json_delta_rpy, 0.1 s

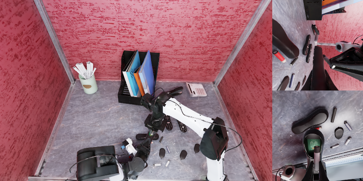R 242 -21 144, -19 10 -98, -48 -88 0, 9. L 205 2 109, 87 -47 -13, 12 -5 99, 20. Camera -111 81 910, 65 -1 -76, -1 -100 1

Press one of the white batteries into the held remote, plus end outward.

{"right": {"rotation": {"roll": 0.2, "pitch": 0.0, "yaw": 0.1}, "grip": 0.00}, "left": {"grip": 0.00}}
